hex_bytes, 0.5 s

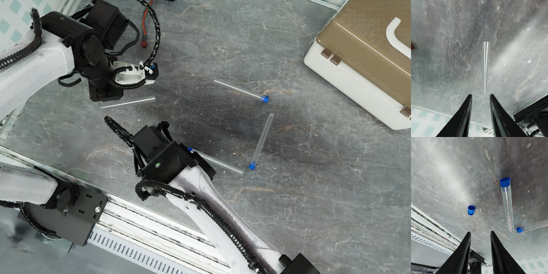R -24 687 9, 15 99 -6, 71 -6 70, 30. L -219 671 228, -2 100 -3, 17 -3 -99, 33. Camera 751, 0 99 17, 100 0 0

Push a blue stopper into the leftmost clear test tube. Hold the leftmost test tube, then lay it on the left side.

72477B8B388287397BAA38C18988567F47F980BA1A
